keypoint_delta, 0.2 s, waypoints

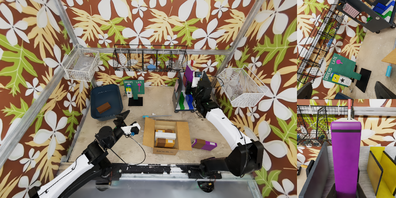R 274 541 580, -3 21 98, 100 0 3, 22. L -93 602 354, 54 9 84, 39 85 -34, 83. Camera 880, 1 77 63, 100 -1 0

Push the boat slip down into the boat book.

R502499504524495503480495501 L499500499502504499499497502
